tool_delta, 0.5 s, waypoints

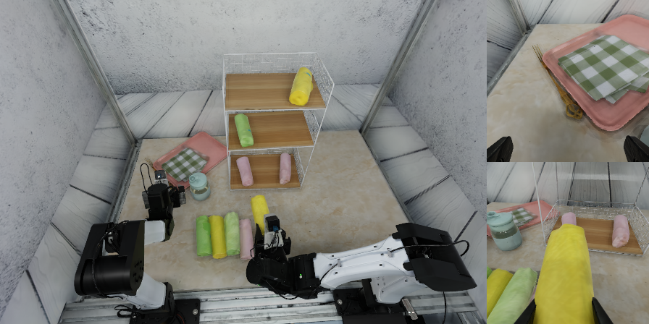R 62 675 312, -19 26 95, 98 2 19, 41. L -298 745 494, -26 44 86, 97 10 24, 93. Camera 830, 0 76 64, 100 0 0

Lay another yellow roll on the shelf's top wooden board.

R715523517485495499459 L500500500
